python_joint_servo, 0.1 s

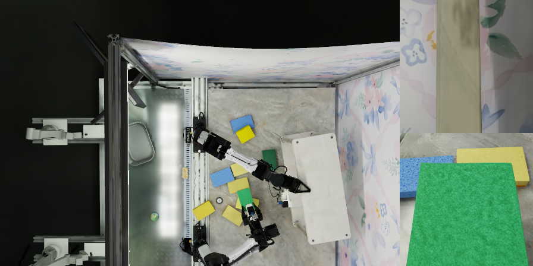R joints 22 100 71 -56 -51 -84, 253 -63 134, -24 75 -62, 95 30 0, 55. L joints -29 100 77 23 -9 90, 501 57 341, 94 -34 0, 0 0 -100, 16. Camera 5 357 2005, 0 -2 -100, 100 0 0
right.servo_j([0.377, 1.752, 1.233, -0.976, -0.899, -1.475])
right.gripper.move(0.055)
left.servo_j([-0.508, 1.747, 1.346, 0.409, -0.163, 1.578])
left.gripper.move(0.016)

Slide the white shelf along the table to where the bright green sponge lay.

right.gripper.move(0.015)
left.servo_j([-0.559, 1.785, 1.401, 0.390, -0.030, 1.585])
left.gripper.move(0.000)
